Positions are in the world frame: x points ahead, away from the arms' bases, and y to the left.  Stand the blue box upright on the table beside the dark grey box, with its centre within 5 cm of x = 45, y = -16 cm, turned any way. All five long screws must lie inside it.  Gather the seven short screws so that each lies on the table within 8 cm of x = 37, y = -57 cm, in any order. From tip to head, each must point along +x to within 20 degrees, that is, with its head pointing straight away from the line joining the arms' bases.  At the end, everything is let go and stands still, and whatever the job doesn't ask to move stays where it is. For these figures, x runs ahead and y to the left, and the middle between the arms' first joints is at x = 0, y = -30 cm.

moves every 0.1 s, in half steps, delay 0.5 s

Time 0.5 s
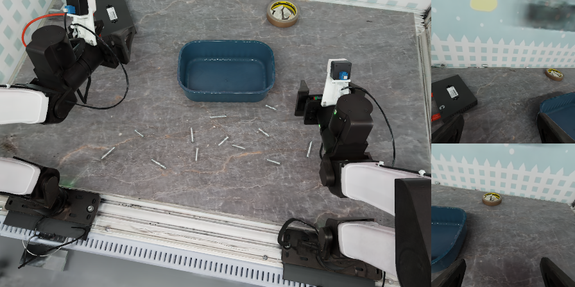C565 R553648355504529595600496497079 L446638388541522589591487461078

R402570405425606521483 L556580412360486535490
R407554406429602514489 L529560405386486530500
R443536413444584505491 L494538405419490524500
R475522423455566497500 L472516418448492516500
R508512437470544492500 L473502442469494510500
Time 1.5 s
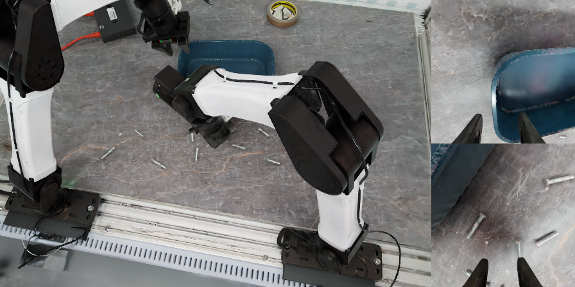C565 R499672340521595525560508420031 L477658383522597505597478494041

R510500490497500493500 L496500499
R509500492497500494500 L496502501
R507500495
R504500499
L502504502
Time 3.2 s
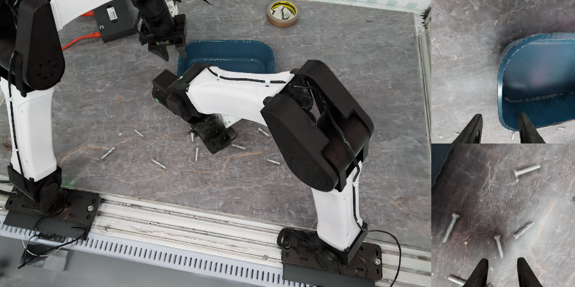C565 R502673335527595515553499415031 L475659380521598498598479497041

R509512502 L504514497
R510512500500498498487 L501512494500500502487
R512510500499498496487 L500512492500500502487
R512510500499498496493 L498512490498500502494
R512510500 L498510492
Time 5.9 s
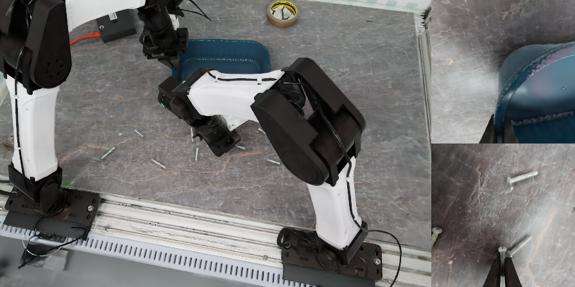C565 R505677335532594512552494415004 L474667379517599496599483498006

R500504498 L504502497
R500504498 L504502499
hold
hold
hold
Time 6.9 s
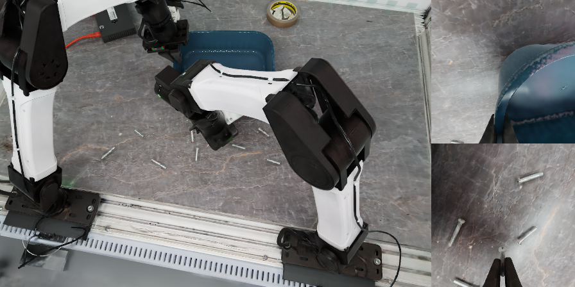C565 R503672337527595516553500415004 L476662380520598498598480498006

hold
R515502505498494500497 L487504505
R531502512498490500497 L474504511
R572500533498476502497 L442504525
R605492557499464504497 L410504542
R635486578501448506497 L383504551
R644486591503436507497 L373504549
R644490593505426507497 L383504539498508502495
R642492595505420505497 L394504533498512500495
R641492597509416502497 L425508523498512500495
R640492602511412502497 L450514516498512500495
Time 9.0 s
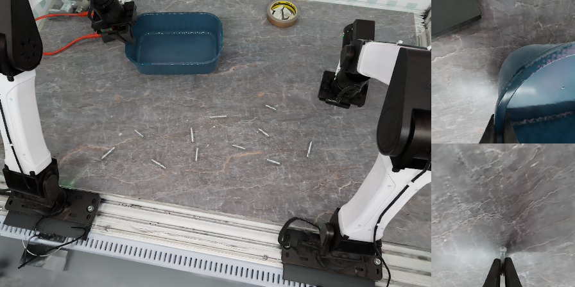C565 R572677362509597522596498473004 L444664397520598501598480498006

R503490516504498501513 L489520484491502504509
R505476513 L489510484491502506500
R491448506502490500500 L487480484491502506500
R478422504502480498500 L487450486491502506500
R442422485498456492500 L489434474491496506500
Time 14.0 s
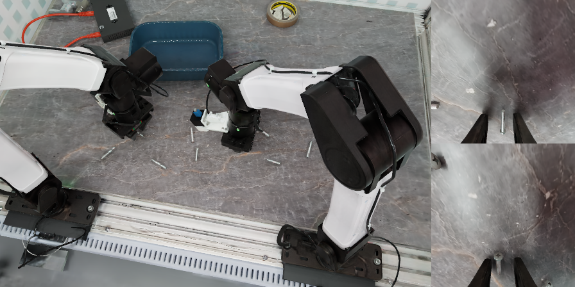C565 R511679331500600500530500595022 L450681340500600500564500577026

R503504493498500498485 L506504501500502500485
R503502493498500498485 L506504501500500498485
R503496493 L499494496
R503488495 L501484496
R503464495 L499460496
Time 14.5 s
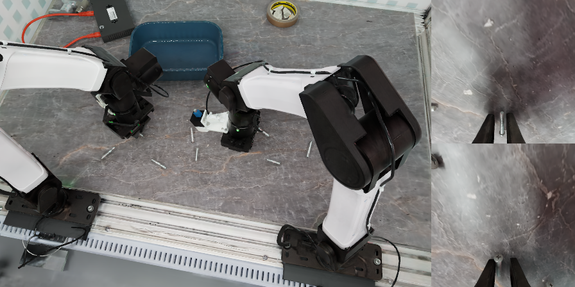C565 R511680331501600500530500595015 L450682340500600500564500577015

R503440495 L499436496
R500442498 L502438500
R496446509 L500452500
R494462509505500503497 L495474495
R495470507 L495482495
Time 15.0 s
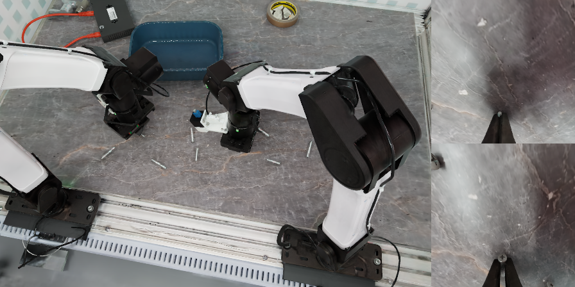C565 R511680331501600499530500595004 L451681341501600500564499577003

R496472509505500503497 L500482498
R494472511507500505497 L500482500
R492474514507500505497 L502482502
R494482509505500503497 L505486503
R497492507 L502492502
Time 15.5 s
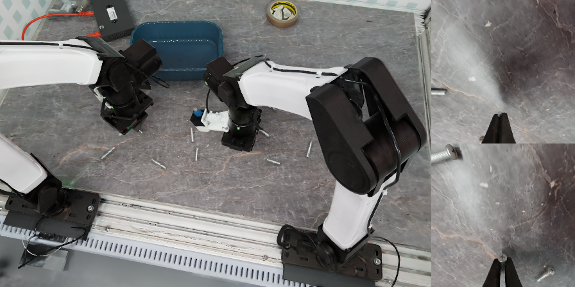C565 R512676329503600496530502595004 L451676341501600500564500577003

hold
hold
hold
hold
R514502508500508500497 L506500499502514500498
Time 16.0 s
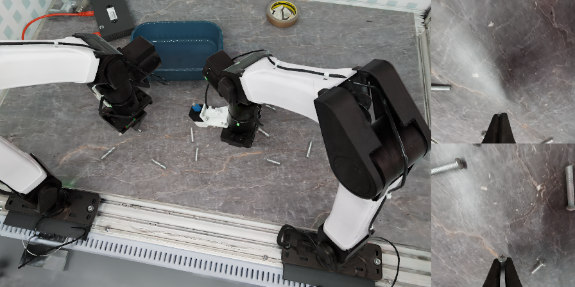C565 R511672330501600499530500595004 L451674341501600500564500577003

R525502515500518500497 L512500498502526500498
R556502536500542500497 L525500493502560500498
R584502555500564500497 L537500493502590500498
R608502573500584500497 L549502489502620500498
R617502579500594500497 L552508486500638502498
R618504583500600500497 L548520485499642504498
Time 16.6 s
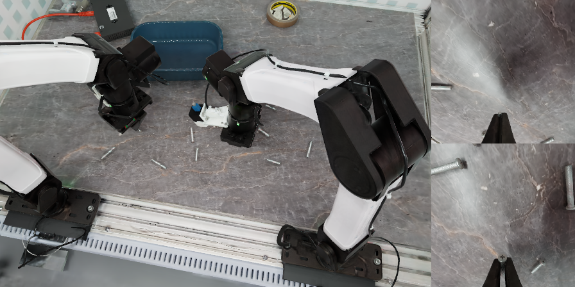C565 R512672331501600499531501595004 L451674340501600499566500575003

R619514579496602501497 L546526487499638504498
R621516577494602499497 L535536491499610504498
R621516577494602501497 L528542497500584502498
R614520572494598501497 L519544503502552500498
R604526564494594501497 L513542506502530498498
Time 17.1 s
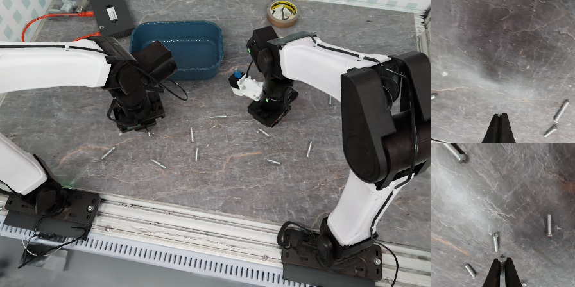C565 R531671345500600501571499571004 L460672337503600500597497524003

R575538543492572502497 L507538505502516500498
R550548525492554502497 L500538502500508502498
R524550508492532502497 L498532500500506502517
R508548500494518501497 L496526499500504502517
R503540504498510500497 L496506499500504502513
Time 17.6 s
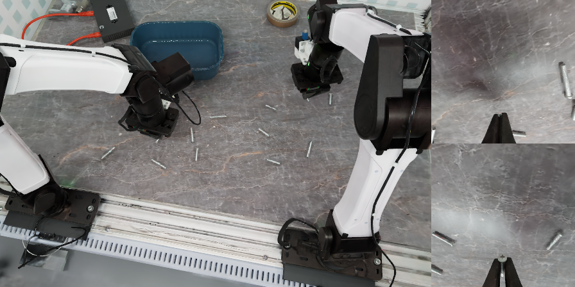C565 R556671364501600502599499512004 L465676335501600498595498467003

R501536504 L496488499
R502534500498504500516 L478460494500508502500
R501534496496502501516 L466434492500512502500
R501516494494502501512 L423438482502526500500
R500500492494502501500 L385460473500540502500
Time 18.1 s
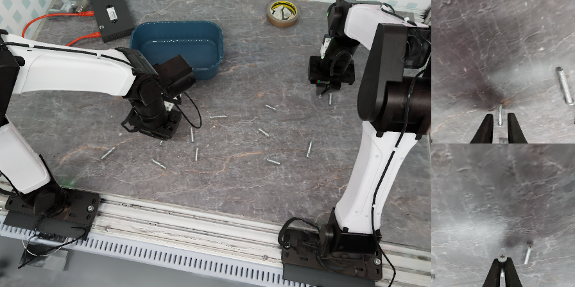C565 R565676368501600499599499485004 L466679335502600499593497463018

R487472486 L348500460497548507507
R472446483 L338526452496556511507
R432448464498500500500 L374540461496552509505
R396456449502496500500 L414544474497544505500
R366478428 L457534490499532504500
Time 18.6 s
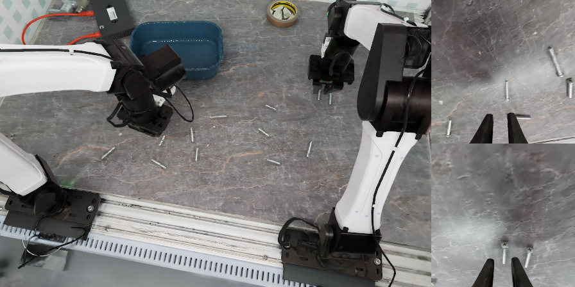C565 R565676369501600500599499483018 L460669333505600500590496457018

R353500414496498501500 L481522497500522502500
R352508416 L499512506504514499500
R353508422500504502500 L502510508504508499500
R353504424504506501505 L499510506
R353504426504508501505 L499510506
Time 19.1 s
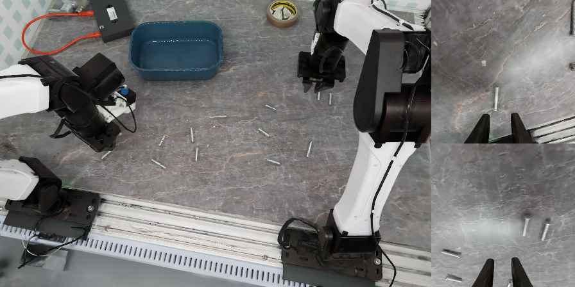C565 R553668364501600500599499486019 L434672326502600498578497437025

R352504427504510501500 L499510504
R353506426504510501500 L496508503
R362510431502510502500 L496506503
R369516442502512502500 L498504500
R403532460500512500500
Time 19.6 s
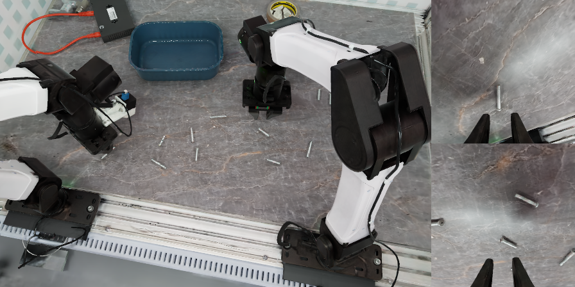C565 R521668345502600496600498495022 L433673326502600498573497431025

R436546472500512498500
R469540490500512498500
R486528503500510498500
R493518507500508500500
R495516507
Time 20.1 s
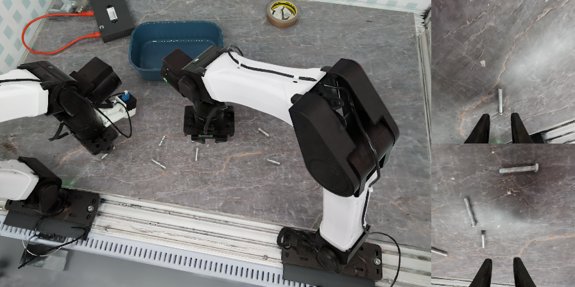C565 R491667329500600500600500498023 L433674326502600499572498431025

R495516507
R495516507
R497514507
R497510505
R497504505
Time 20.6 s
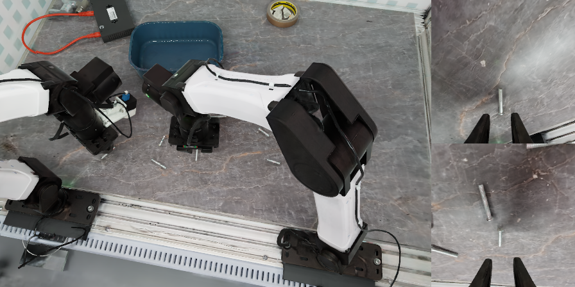C565 R486670326500600499600499494023 L433674326501600499572498431025

hold
hold
hold
hold
hold
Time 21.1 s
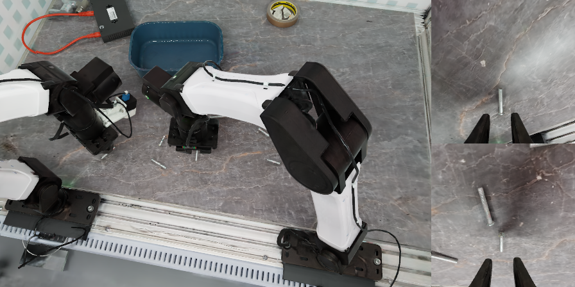C565 R486672327501600499600499493023 L433674326501600499572498431025

R502516498500504498500 L498516498498498500500
R502532498502508498500 L498532498498494500500
R504544497502508498500 L500540500
R507550497500508498500 L508538509504496497500
R507540497 L511526516507496495500
R507530497 L513516516507498495500
R507518497 L511506514507498495500
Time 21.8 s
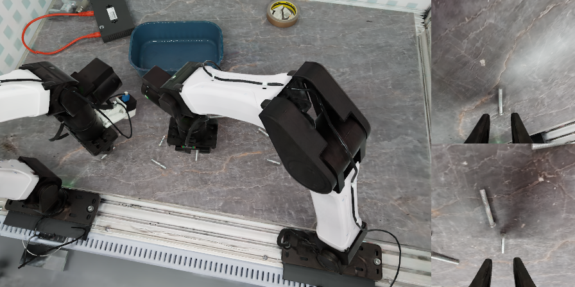C565 R485673327500600499600499492023 L432675326500600497573498431025

R509512494 L510502512505500495500
R511510492499500496491 L509502513505500495489
R513510491499500496491 L508502511505500495489
R515510491499500494495 L508502511505500495493
R515510491 L506502509
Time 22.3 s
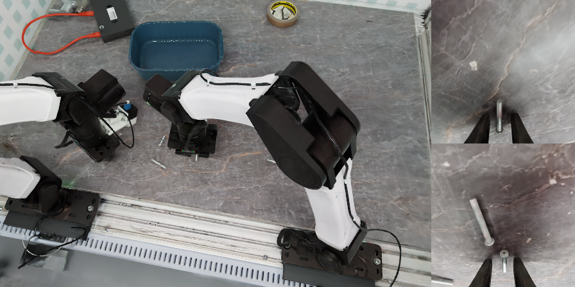C565 R485679327500600499599500488023 L431681325499600496574498433025

R511508494 L506502509
R507504497 L505502507
R507504497500500498486 L505500505502500498485
R507502497500500498486 L505500505502500498485
R507496495 L503492506
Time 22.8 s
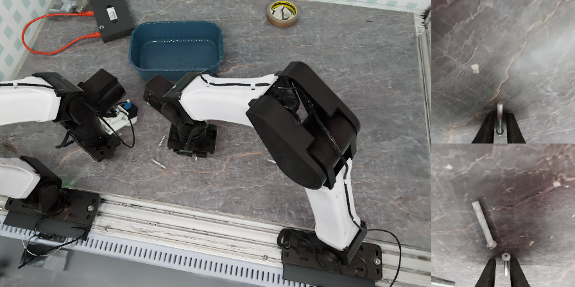C565 R485680327500600500599500488015 L432682325499600497574498433016

R507488495 L503486504
R507464495 L503462504
R507440495 L503438504
R504442497 L503440506
R493444503 L500458502
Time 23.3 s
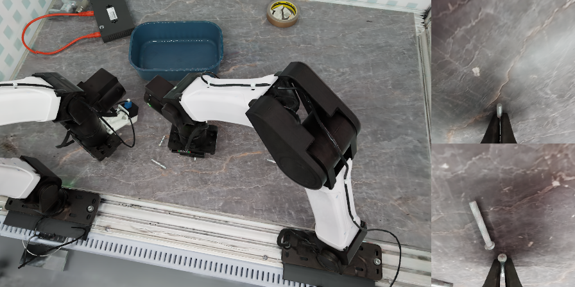C565 R485680327500600500599500488004 L432682326500600497574498433004

R487452509505500507497 L495480493
R485460509505500507497 L495486493
R483462509506500509497 L498486498
R482462512506500509497 L500486500
R483466509506500509497 L503486504
R487478507503500506497 L505490503
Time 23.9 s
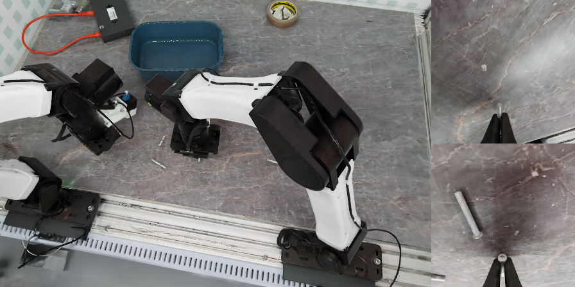C565 R487677326505600497599495488004 L433676327502600499574498433004

R496492499 L502494502
R499502496
R499504496
R500504498
R500504498
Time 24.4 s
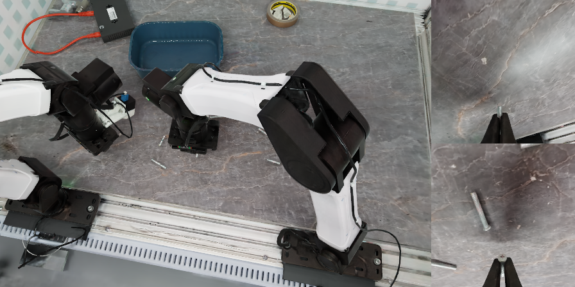C565 R486673327502600500599498487004 L432674326500600498575498433004

R500504500
R500504500
R500504500
R500504498
R500504500
R500504500
R512504508 L507484517502498500497
R525504515 L514470532504498497497
R562504537 L530436572506494497497
R598504556 L539418598504492499497
R628500573500500500497 L550424625504488499497
R636492582 L555442636502488500497
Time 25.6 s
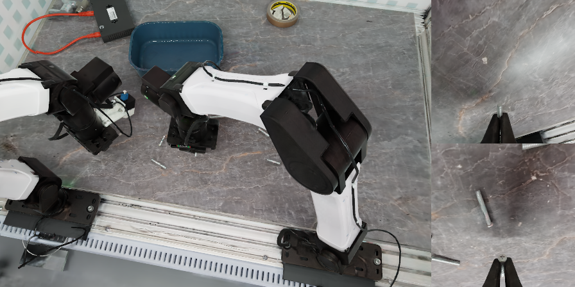C565 R486672327501600500599499488004 L432674326501600498575498433004

R635490586505492505497 L553480637500488500497
R636492584505488503497 L555502640500486500497
R635494580505488503497 L558512642502486498497
R634496580502486502497 L563514649505484495497
R632496585504486501497 L560530643507484495497
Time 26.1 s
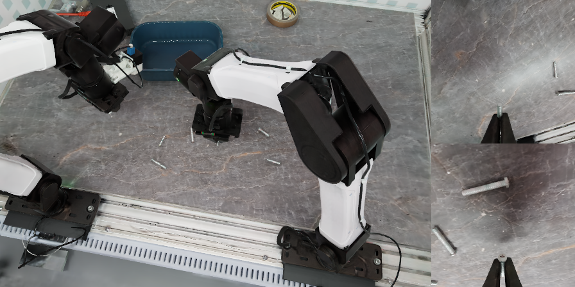C565 R502674336503600497598497481004 L442658347506600506579499439004

R631498589502486502497 L556550632505484495497
R626514576498486500497 L540586594501486496497
R621522566496486499497 L529612568500488498497
R588532544494486499497 L515602536500492498497
R560538527494486501497 L510584520502494498497
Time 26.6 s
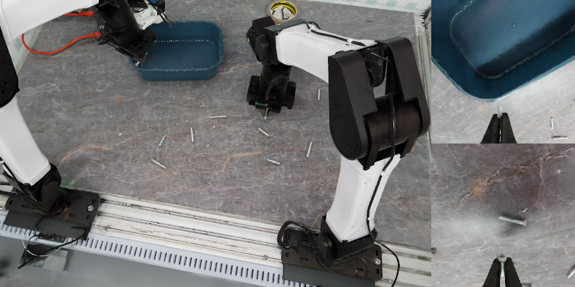C565 R531672354501600499597499477004 L455656379508599511584500445004

R530538508494488501497 L504558511
R509538502496488501497 L501548506
R503530504498492500497 L501538504498496500517
R501526504500494500497 L500534500496498501517
R502522502500496500516 L497520496496498501513
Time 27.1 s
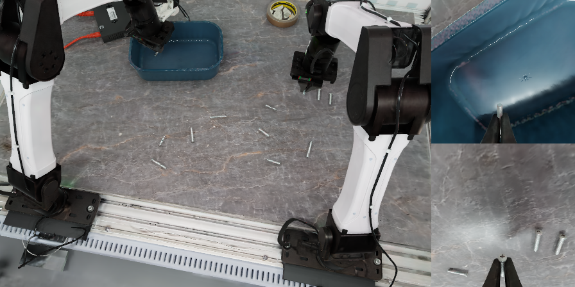C565 R555674370500600501597500477004 L462670395508599512587499451004

R502520500498496500516 L497504496
R501502496498496500512 L497464496
R501486494 L498426498
R495460483498506500500 L499396484498508502500
R487434474500516500500 L499386462497518505500
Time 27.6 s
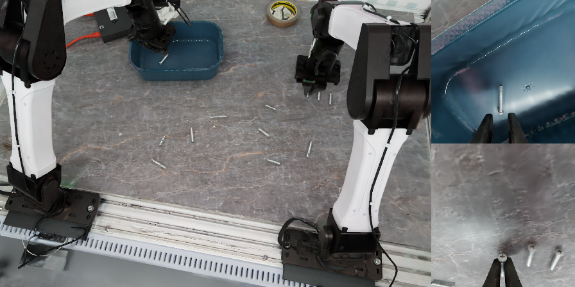C565 R558678370500600499598499480005 L462672396510598515587499451019

R466434441502546500505 L494410405494546511500
R449442412504572499505 L498436364493570518500
R433470376500600500506 L501472325492596522500
R428490367500618500500 L502496310492612524500
R428498371502632500506 L499514313494618523505
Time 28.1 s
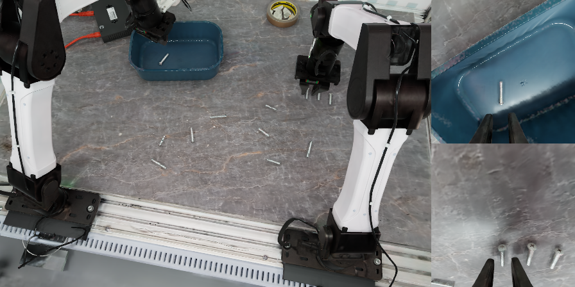C565 R557677369500600497598499479018 L463662397510598515587499450019

R427498375506638499500 L496522320496620521505
R432502389508636500506 L497550323497622519500
R437510394508632500500 L497578325497622517500
R453524424506608501500 L500606339496616513500
R467532447504586499500 L505618356497608507500
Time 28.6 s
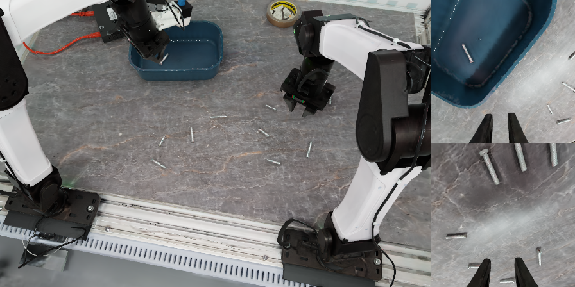C565 R546669348501600495579496439027 L463650369508599507554502416020

R486526480504558499500 L510596402500582500500
R495514495504534501500 L514570436501560496500
R500506502504520501500 L520534476502532491500
R504504499502510500500 L514520489503518493500
R505504495500506500500 L503514495502508498500
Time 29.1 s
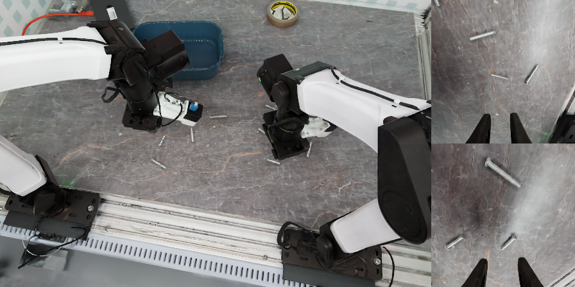C565 R534670325501600497522497402033 L462662331498600498479497402023

R505504495 L497514493
R505502495 L492514491
R504500497 L490514492
L491512494
L495506497
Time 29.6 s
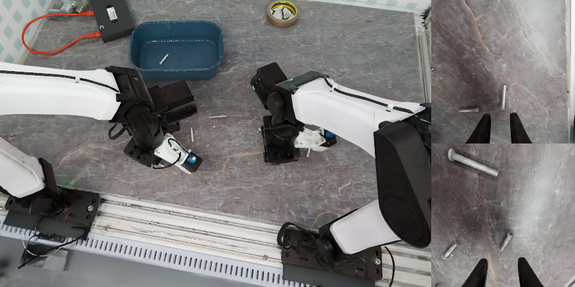C565 R532672324500600499503499400033 L464672321499600499450498413023

L498504498
hold
hold
hold
hold
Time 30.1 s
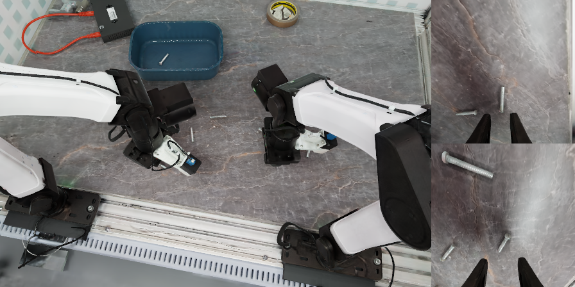C565 R533672323500600499502499400033 L463673320499600498449498414023

R502518500 L500516498500502500500
R504532499 L500534498500506500500
R504542499 L500544498
R503546504 L504546501
R499536506 L509532502
R498526509 L511520504
R498514509 L509510504
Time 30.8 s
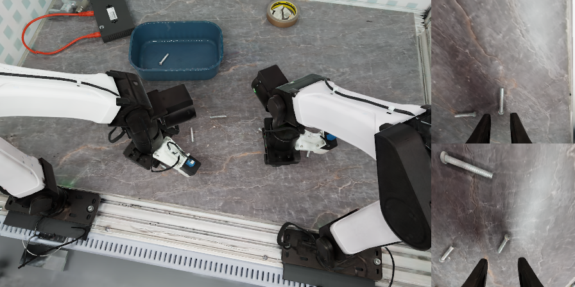C565 R533673323500600499502499400033 L463675320499600498448498414023

R499510504 L507506503
R500510500498498498489 L502506502498500500491
R502510498498498498489 L500506500498500502491
R502510498498498498493 L498506498498500502494
R502508498
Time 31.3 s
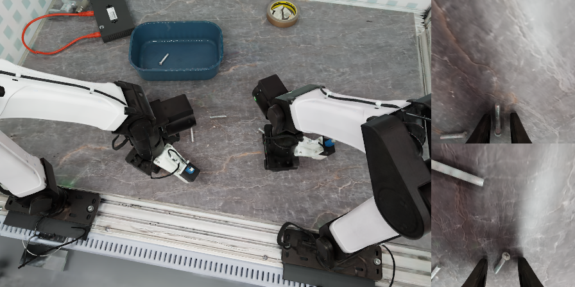C565 R534679322500600499502499400033 L463681319498600498447498416023

R502504500
R502504498
R502504498498498498478 L500502498498500500485
R502504500498500498478 L500502498498500500485
R502504498498500498493
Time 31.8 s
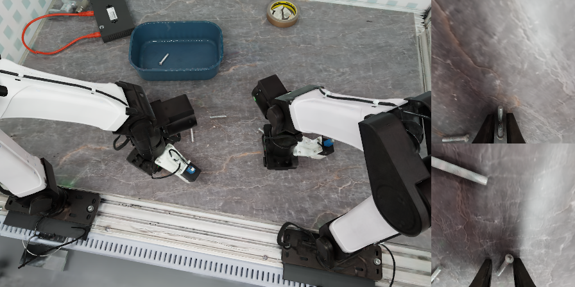C565 R533680323500600500502500400022 L463681320499600499446498416015

R503498495 L497502496
R503498495
R501498496 L497502496
R501486496 L497490496
R501476496 L497480496
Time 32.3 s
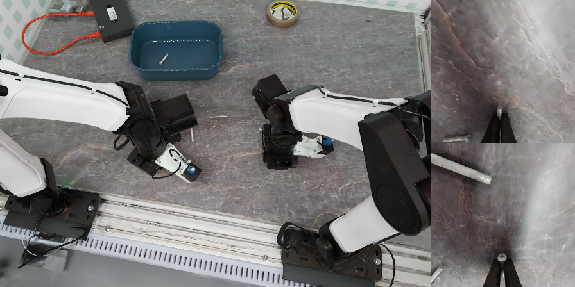C565 R533680323500600500502500400004 L463682320499600499446499416004

R503456495 L497460496
R500436500 L500438498
R499440504 L506442501
R499454504 L509452502503500495497
R502472498 L502468502
R502480498 L502474502
R499480504 L507474505503500493497
R499480506 L509474506505500493497
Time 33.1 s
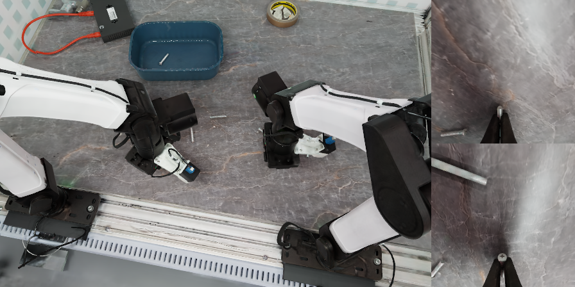C565 R533676323501600498502498400004 L462679319496600497446495416004

R497480507 L509478506505500493497
R499486504 L507484505503500495497
R500494502 L502494502
hold
hold
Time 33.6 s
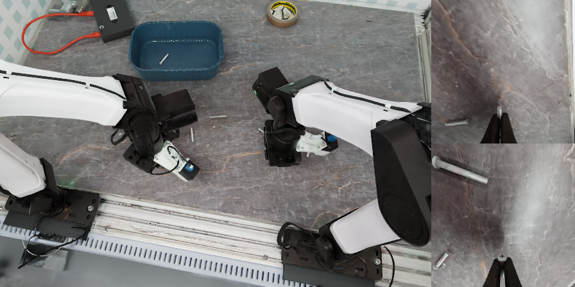C565 R534674322501600497502497400004 L462676319496600497446495416004

hold
hold
R508500511502490500497 L502484520502490498497
R514500520502480500497 L503470536502480498497
R535500546502450500497 L510436582506454497497
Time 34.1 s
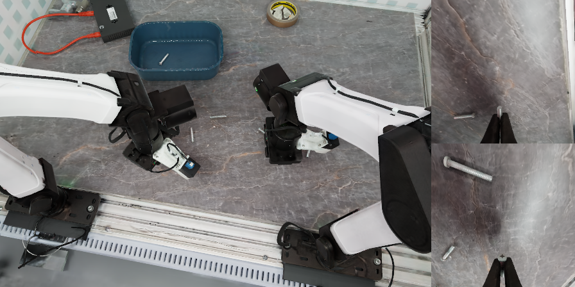C565 R533672323500600499502499400004 L463674319498600498446497416004

R552502567500424498497 L508410619507428495497
R567506585500396498497 L507418651505406495497
R574508590498376498497 L501446663502396498497
R577508591498364498497 L495490664494390501497
R577508593498358498497 L499512663493388497497
R572516586498362498497 L503518666495386493497
R566522579498368498497 L508518670498384488497
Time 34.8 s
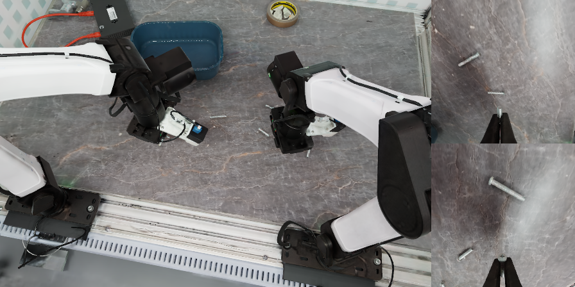C565 R539671331500600500522500403004 L467661334506600503467505406004

R547532554496394499497 L511534663497388484497
R531540537496418501497 L511554653497392484497
R513542516496446501497 L507592611493414487497
R504540509498468502497 L507616578494436489497
R500534510502484502497 L504608540495460493497
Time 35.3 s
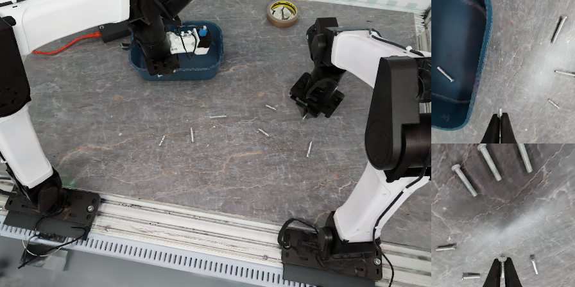C565 R555671353500600501586500449004 L470655373508599509542505410004

R500530510502492502497 L507588525498476492497
R499526506502496502516 L503566516501486494497
R500524500500498502516 L502552512499492496497
R500512498498498502512 L500542510500494498517
R499500496 L498536509498494498517
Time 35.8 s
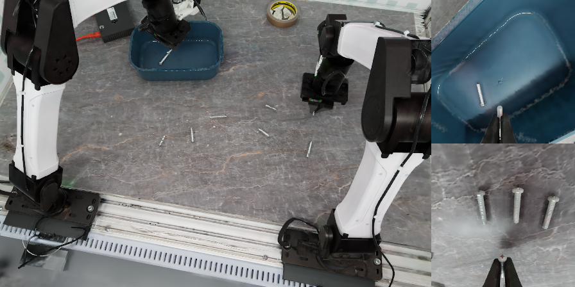C565 R559676355501600497598499480004 L472666393508599512579501439004

R499474496 L497520505498494498513
R498450500 L494508503496496499500
R494442481502504502500 L502468491496502501500
R489444455504508501500 L511430482496510503500
R478474394502518502506 L531402449495530507500
